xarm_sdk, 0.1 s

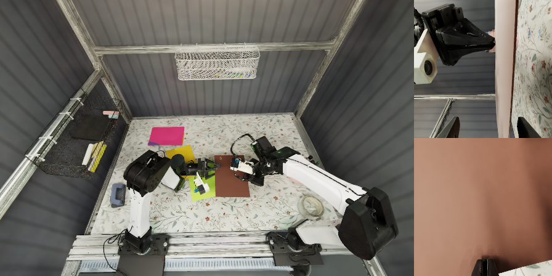R 236 -134 121, 11 38 -92, 96 -29 -1, 6. L 286 -9 120, -1 -100 2, 3 -2 -100, 56. Camera -79 23 821, 62 2 -79, -1 -100 -3
right.set_servo_cartesian([235.8, -134.0, 121.4, -179.5, -23.5, 73.1])
right.set_gripper_position(59)
left.set_servo_cartesian([285.6, -9.4, 120.3, -89.0, 1.8, 179.3])
left.set_gripper_position(508)

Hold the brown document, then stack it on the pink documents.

right.set_servo_cartesian([235.9, -133.9, 121.5, -179.5, -23.5, 73.1])
right.set_gripper_position(15)
left.set_servo_cartesian([288.2, -12.3, 106.6, -90.3, -0.9, 179.8])
